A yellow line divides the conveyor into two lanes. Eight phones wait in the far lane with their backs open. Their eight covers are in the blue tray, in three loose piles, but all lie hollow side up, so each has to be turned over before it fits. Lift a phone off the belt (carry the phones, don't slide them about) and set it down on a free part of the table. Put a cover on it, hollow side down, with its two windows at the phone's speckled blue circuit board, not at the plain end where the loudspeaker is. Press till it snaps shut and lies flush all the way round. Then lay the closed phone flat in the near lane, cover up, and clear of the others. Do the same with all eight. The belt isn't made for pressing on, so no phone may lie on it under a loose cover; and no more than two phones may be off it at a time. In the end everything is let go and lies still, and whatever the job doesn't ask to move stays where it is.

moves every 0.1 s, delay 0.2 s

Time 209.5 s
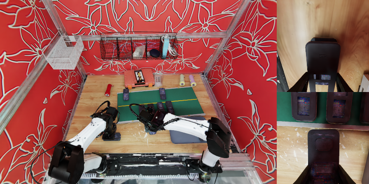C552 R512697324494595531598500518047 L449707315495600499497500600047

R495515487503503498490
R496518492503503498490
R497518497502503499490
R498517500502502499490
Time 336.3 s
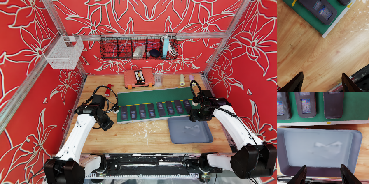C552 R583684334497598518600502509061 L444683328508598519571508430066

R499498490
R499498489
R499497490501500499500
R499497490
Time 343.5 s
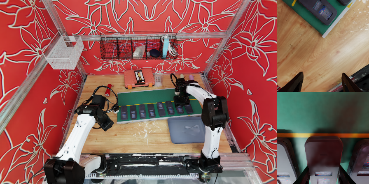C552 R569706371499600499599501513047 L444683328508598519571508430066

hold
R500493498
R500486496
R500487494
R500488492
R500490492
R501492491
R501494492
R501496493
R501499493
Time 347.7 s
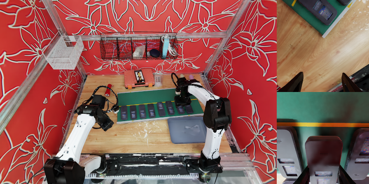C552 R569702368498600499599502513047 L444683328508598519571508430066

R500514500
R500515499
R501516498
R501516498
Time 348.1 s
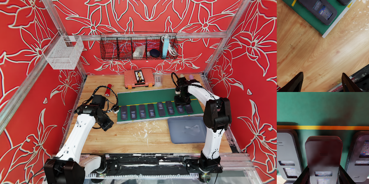C552 R569702369498600501599502513047 L444683328508598519571508430066

R501515497
R500514497
R500513497
R501513497
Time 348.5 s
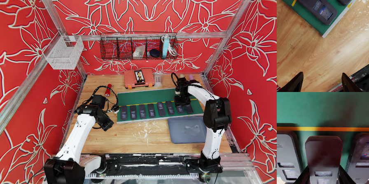C552 R569703370497600501599502513047 L444683328508598519571508430066

R501513497
R501512497
R500510497
R500508498
R500506499
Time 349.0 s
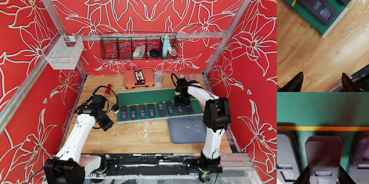C552 R569704369498600501599502513047 L444683328508598519571508430066

R500504499
R500502500
hold
R500501500500500500515
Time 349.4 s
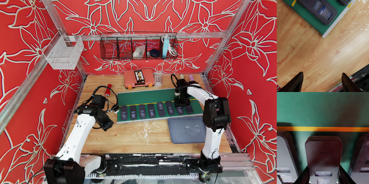C552 R569706369498600499599502513047 L444683328508598519571508430066

R500501500500500500515
R500501500500500500514
hold
hold
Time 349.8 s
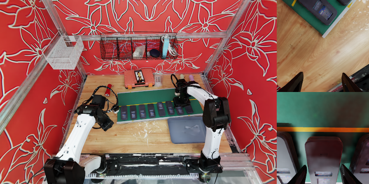C552 R569706369498600499599502513061 L444683328508598519571508430066

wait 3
R500490499
R500481500
R497468500
R492456502
R482461501
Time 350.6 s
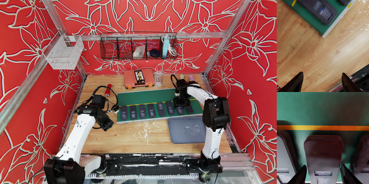C552 R569704369498600498599502513061 L444683328508598519571508430066

R472472496500501499500
R470484492
R472490494
R479495497498502499500
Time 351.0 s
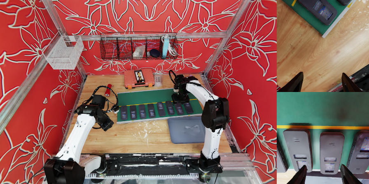C552 R562696369498600500599502514061 L444683328508598519571508430066

R483498499498503499500
R486499500499503499500
R487498499
R489499500
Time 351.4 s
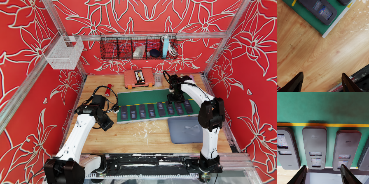C552 R555696368498600498599502513061 L444683328508598519571508430066

R491500501
R494502503
R496504503
R497506504
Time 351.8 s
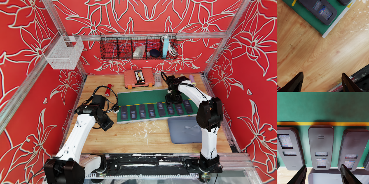C552 R553696368499600497599502512061 L444683328508598519571508430066

R497507503
R498507501
R498505501
R498503501
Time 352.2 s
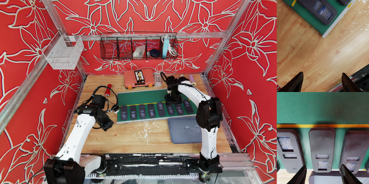C552 R553698368498600498599502512061 L444683328508598519571508430066

R498502501
R498502500
R498502500
R499501500
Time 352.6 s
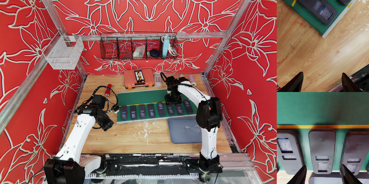C552 R552698368498600499599502512061 L444683328508598519571508430066

hold
hold
hold
hold
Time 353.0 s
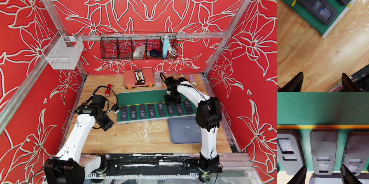C552 R552699368499600498599501512061 L444683328508598519571508430066

R500503501
R500508501
R500510501
R500512500
R500511501
R500510502
R499509502
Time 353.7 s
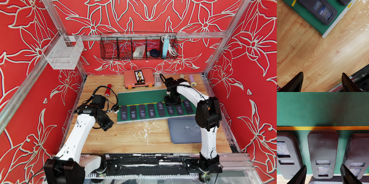C552 R552701368499600498599501512061 L444683328508598519571508430066

R499509502
R500509501
R500509501
R500507500
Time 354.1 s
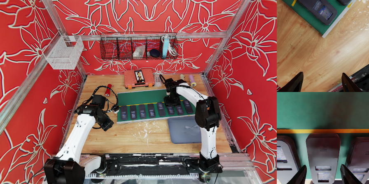C552 R552704369499600498599501512061 L444683328508598519571508430066

R500505501
R500502500
hold
hold
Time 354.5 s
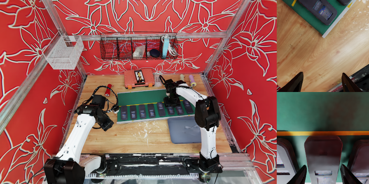C552 R552706369499600499599501512061 L444683328508598519571508430066

hold
R500501500501500501460
R500501500501500501460
R501500500501500500460
R501500500500500500460
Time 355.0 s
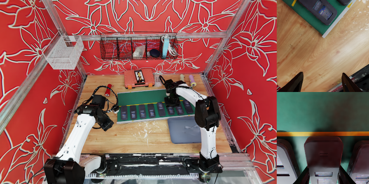C552 R552706369499600499599501512048 L444683328508598519571508430066

R501500499500500500460
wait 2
R500494500
R500488500
R500486498
R501484496
R501484496
R501484496
R501484496
R501484496
R501484496
R500485497
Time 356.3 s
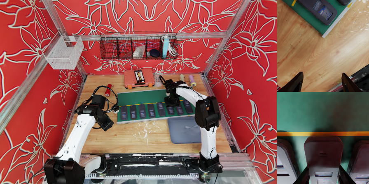C552 R552706368499600498599501512048 L444683328508598519571508430066

R499486500
R497489505504500502490
R497493505504500502490
R498499504
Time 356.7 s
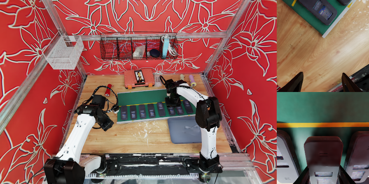C552 R553703366500600497599501512048 L444683328508598519571508430066

R498502504
R498503503
R499503502
R499503501
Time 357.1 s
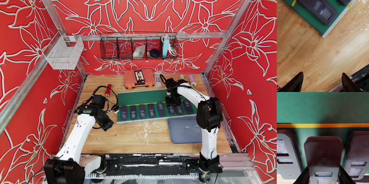C552 R552702367499600499599501512048 L444683328508598519571508430066

R500503500
R500503499
R500503498
R501503498
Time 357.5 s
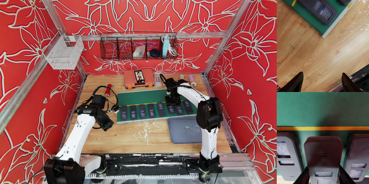C552 R552702368498600500599502512048 L444683328508598519571508430066

R501502498
R500503498
R501502498
R500502498
R500502498
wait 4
R500503500
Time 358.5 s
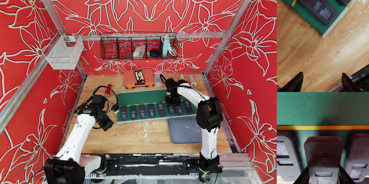C552 R552702368498600500599502512048 L444683328508598519571508430066

R500505499
R500507499
R500507500
R499506502
R499506503
R499507502
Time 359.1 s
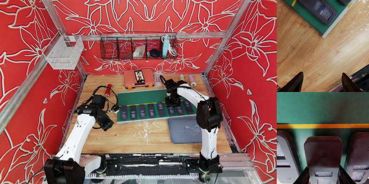C552 R553704367499600499599501512048 L444683328508598519571508430066

R499508502
R499506502
R499503503
R499502502
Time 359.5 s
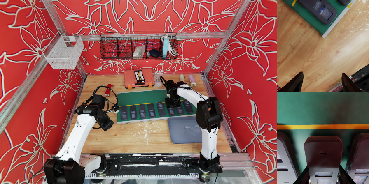C552 R553706367499600499599501512048 L444683328508598519571508430066

R499502502
R499502501500500500515
R499502501500500500515
R499502501500500500514
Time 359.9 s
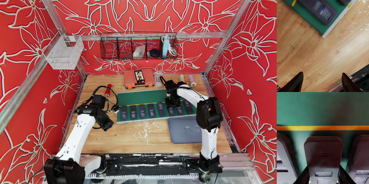C552 R552706367499600499599501512048 L444683328508598519571508430066

R499502501
R500502501
hold
hold
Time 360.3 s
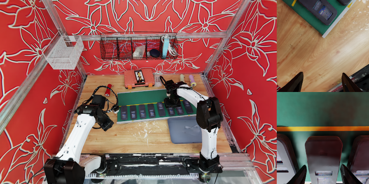C552 R552706367498600500599502512061 L444683328508598519571508430066

hold
R500493500
R500484500
R503471496
R506462492
R515463479501500499500
R522462471504501500500
R528465465507501500500
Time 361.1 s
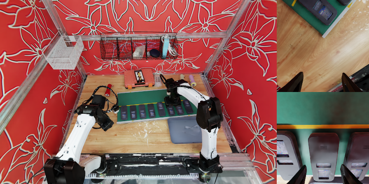C552 R553700366499600498599501512061 L444683328508598519571508430066

R530471464508501500500
R533479468508501500500
R533484471509501500500
R533484473510501499500
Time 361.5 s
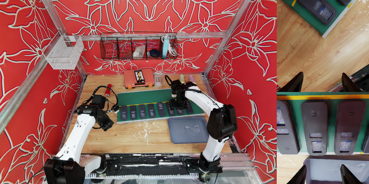C552 R560692353498600502599502510061 L444683328508598519571508430066

R531483473510501499500
R529483475510500499500
R528485476509500499500
R525488479507500499500
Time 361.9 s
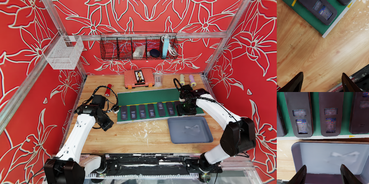C552 R569688342497600509600502508061 L444683328508598519571508430066

R522490482506500499500
R519492485505499498500
R517494485504499498500
R515494487504499498500
